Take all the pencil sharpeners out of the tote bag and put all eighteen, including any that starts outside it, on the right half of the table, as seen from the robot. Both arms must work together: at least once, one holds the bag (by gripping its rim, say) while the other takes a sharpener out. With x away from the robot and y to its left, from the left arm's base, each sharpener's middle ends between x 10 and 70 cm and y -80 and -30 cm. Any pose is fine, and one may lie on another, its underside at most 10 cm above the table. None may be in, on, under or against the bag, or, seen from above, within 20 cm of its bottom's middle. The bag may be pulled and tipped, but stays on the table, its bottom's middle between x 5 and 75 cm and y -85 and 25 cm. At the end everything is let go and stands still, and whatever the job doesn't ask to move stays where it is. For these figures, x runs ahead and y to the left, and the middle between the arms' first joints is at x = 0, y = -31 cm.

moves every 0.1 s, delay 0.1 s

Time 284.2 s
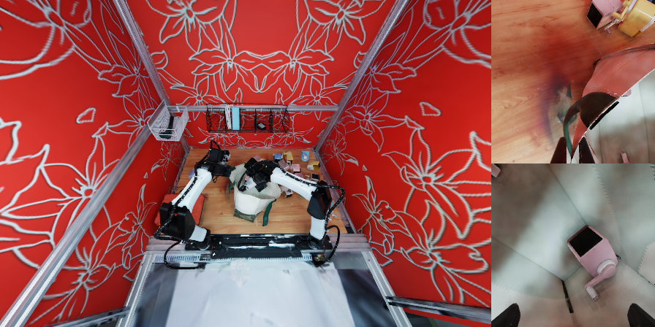C550 R519685372486591540438461568090 L479672378529581551594486469010

R483536532516464477500
R486531528515469479500
R493518518511480485500
R498507512508489491500
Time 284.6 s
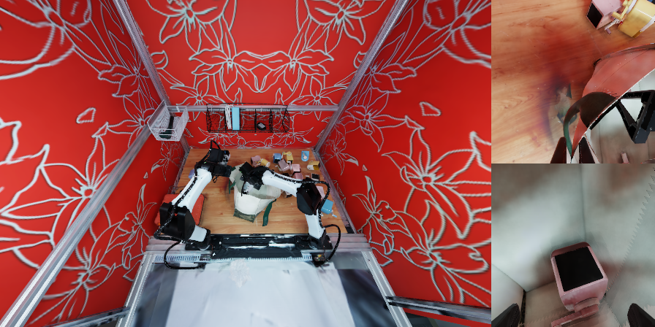C550 R512697380489588546412470536090 L479672378529581551594486469010

R501502507505495495500
R503502505503498497500
R504503503502500497500
R505503503502500497500
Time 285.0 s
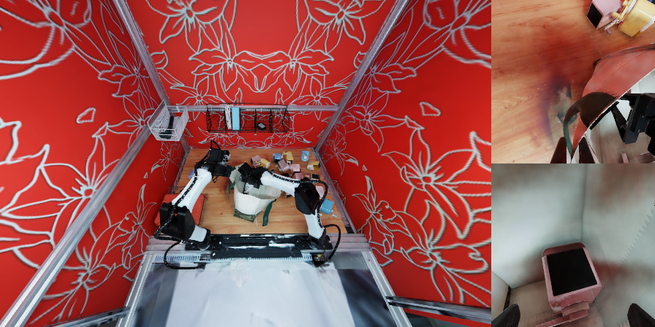C550 R511697381488586549408471528090 L479672378529581551594486469010

R505503502
R504503501
R502501501
hold
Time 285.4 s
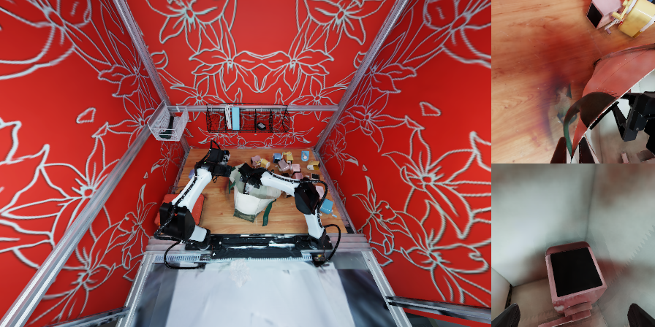C550 R512698382490586550408473527090 L479672378529581551594486469010

hold
hold
R502508506
R503515512500501500500
R502522515
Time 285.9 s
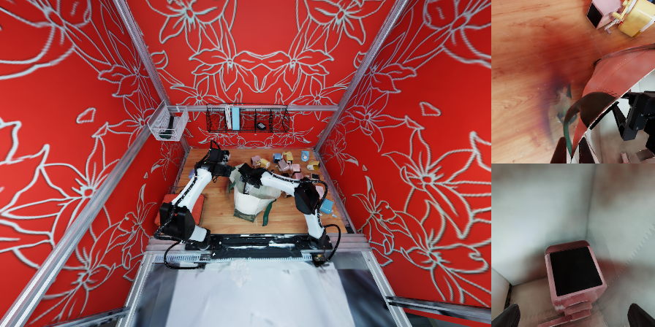C550 R512698382490585551408473527090 L479672378529581551594486469010

R501527516
R501525516
R499521515
R499512510
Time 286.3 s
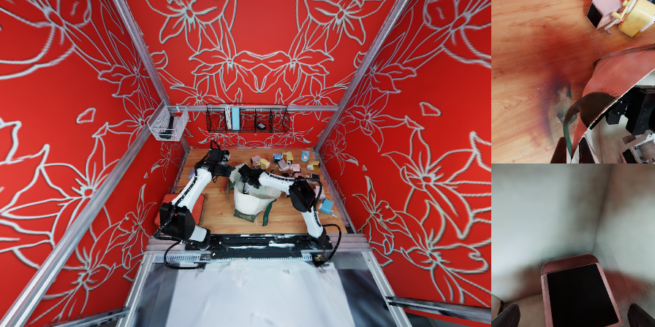C550 R512706386492586551407475528090 L479672378529581551594486469010

R499506507
R499501504
R499500503
R500501502
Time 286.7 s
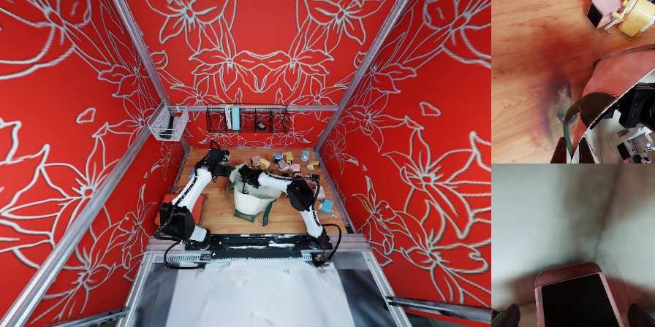C550 R511708388491585551407474527090 L479672378529581551594486469010

hold
hold
hold
hold
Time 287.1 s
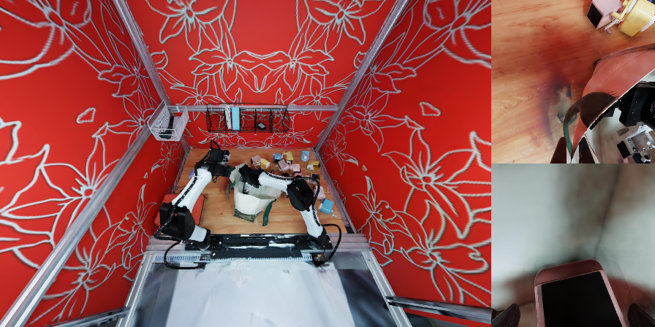C550 R512708388491585551408474528090 L479672378529581551594486469010

hold
hold
R499500500500500500460
R499499500500500500460
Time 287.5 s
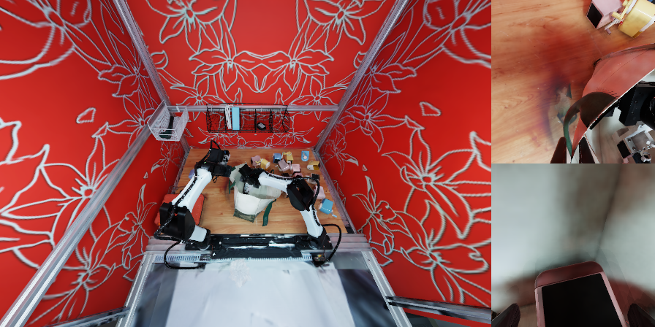C550 R512708388491586551408474528080 L479672378529581551594486469010

R500499500500500500460
R500499500500500500460
R500499500500500500460
R500499500500500500460
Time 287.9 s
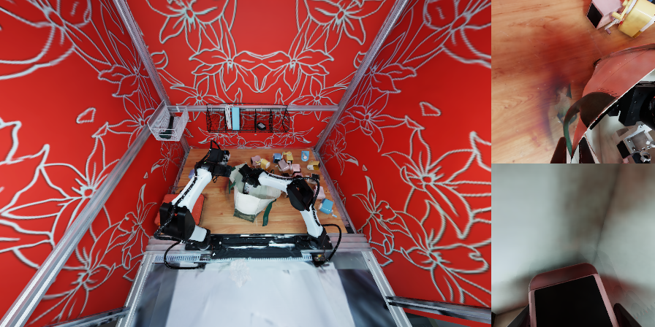C550 R512708388491586551408474528064 L479672378529581551594486469010

R501491492497504504490
R502483484493508507490
R504473474489512512490
R505463465486515515490
R508451456482521520490
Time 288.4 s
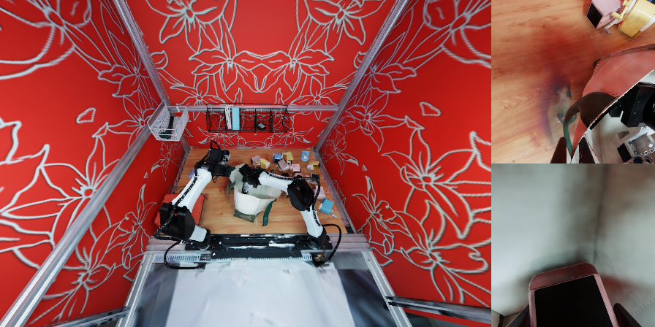C550 R512708385490588546411471535064 L479672378529581551594486468010

R510440453482527524490
R513432453481534526490
R516431452480538527490
R521435453479541525490
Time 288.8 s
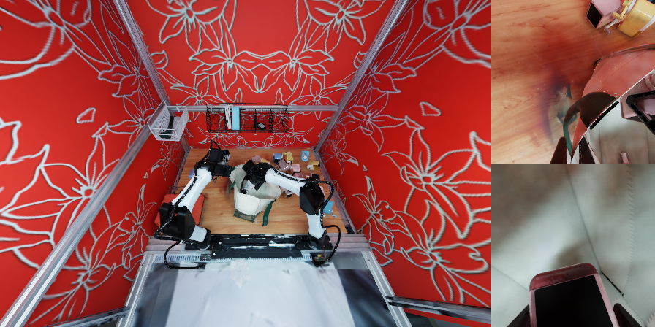C550 R516694374482592534430464561063 L479672378529581551594486468010

R523436454478542525490
R526436455479544524490
R529433458481545524490
R532431460483546523490
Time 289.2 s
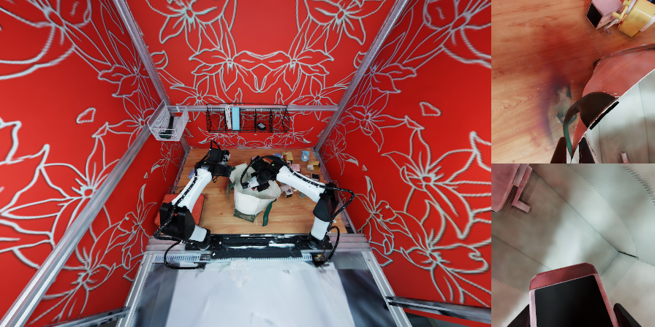C550 R522680363475594525461467586063 L479672378529581551594486468010

R533430461484547523490
R536432462486547522490
R539435463487546522490
R543439463488545521490
